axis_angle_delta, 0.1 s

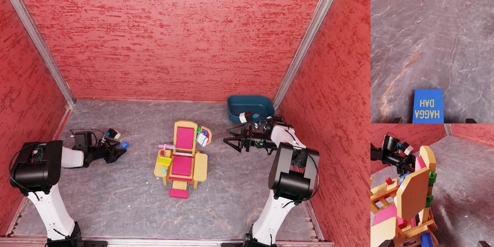R 393 -242 172, 28 94 -20, 88 -33 -34, 65. L 425 235 16, 59 -62 -52, -72 -69 1, 49. Camera -117 -55 872, 63 -1 -78, 1 -100 2

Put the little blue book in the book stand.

right position: 0.0 0.0 0.0; rotation: 0.85 -0.50 0.16 0.1; gripper: 6.6
left position: 1.0 -0.3 0.1; rotation: 0.01 -0.95 0.30 1.6; gripper: 5.0
